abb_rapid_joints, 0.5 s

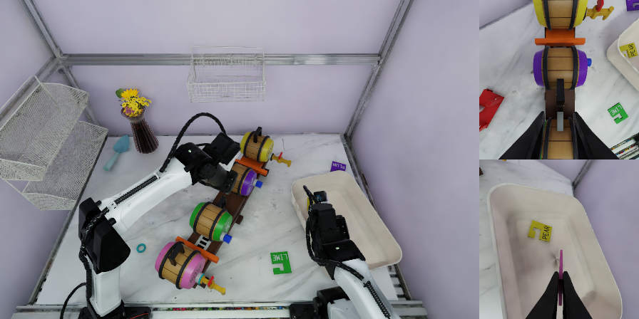R joints 10 45 26 -27 33 -7, 245 -349 125, 66 -43 -61, -12 -87 48, 4. L joints -45 113 112 -64 -8 -16, 347 -16 202, 40 -21 -89, -47 -88 -1, 41. Camera -126 -55 884, 64 -1 -77, -2 -100 0
T_ROB_R: MoveAbsJ [10.2,44.8,25.9,-27.0,32.9,-7.4], vmax, fine, tool0;
T_ROB_R: g_MoveTo 4.3;
T_ROB_L: MoveAbsJ [-45.3,112.8,111.9,-63.8,-8.4,-15.5], vmax, fine, tool0;
T_ROB_L: g_MoveTo 40.5;

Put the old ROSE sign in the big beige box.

T_ROB_R: MoveAbsJ [10.7,44.4,24.7,-24.1,34.3,-6.5], vmax, fine, tool0;
T_ROB_R: g_MoveTo 0.0;
T_ROB_L: MoveAbsJ [-45.3,112.8,111.8,-63.8,-8.2,-15.5], vmax, fine, tool0;
T_ROB_L: g_MoveTo 40.0;
